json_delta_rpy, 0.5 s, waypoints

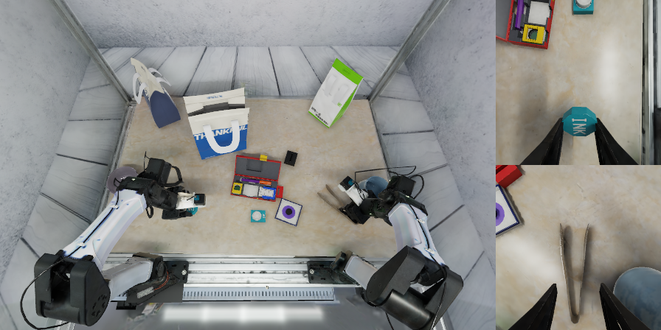R 217 -359 55, 34 28 -90, 65 -76 1, 58. L 197 203 79, 0 -42 -91, -100 0 0, 40. Camera 0 0 850, 43 0 -90, 0 -100 0

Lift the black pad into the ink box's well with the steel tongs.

{"right": {"position": {"x": 0.3, "y": 10.4, "z": -28.5}, "rotation": {"roll": 0.3, "pitch": 0.6, "yaw": 0.4}, "grip": 0.64}, "left": {"position": {"x": 0.9, "y": -0.2, "z": 0.1}, "rotation": {"roll": 0.0, "pitch": -0.2, "yaw": 0.1}, "grip": 0.00}}
